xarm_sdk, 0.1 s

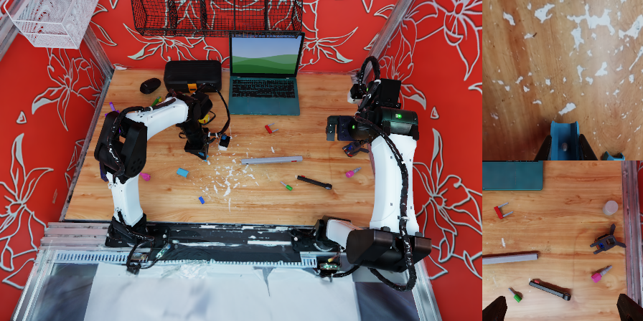R 270 -332 250, 51 0 -86, 0 -100 0, 96. L 292 107 44, -18 -19 -97, -98 14 16, 24. Camera -154 -33 869, 46 0 -89, 2 -100 1
right.set_servo_cartesian([270.1, -332.4, 249.6, 179.9, -30.7, 0.1])
right.set_gripper_position(845)
left.set_servo_cartesian([292.3, 107.4, 43.6, 170.9, -12.2, -96.2])
left.set_gripper_position(216)

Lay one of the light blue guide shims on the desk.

right.set_servo_cartesian([270.1, -332.1, 249.5, 179.9, -30.7, 0.1])
left.set_servo_cartesian([294.5, 84.2, 56.9, 174.9, -30.1, -101.6])
left.set_gripper_position(192)
